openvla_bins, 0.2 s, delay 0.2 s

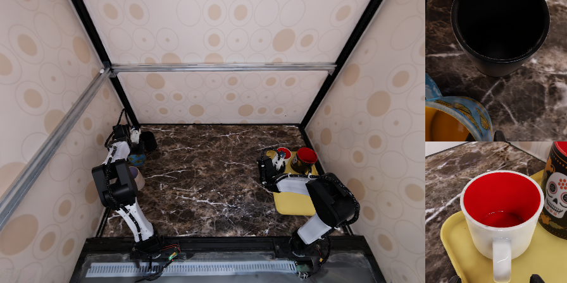R 339 119 940, 53 -29 80, 80 49 -35, 49. L -398 39 968, 0 8 100, 100 1 0, 10. Camera 885, 1 -63 -77

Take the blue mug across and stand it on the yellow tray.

113 132 120 126 103 96 136 133 123 112 126 133 132 0
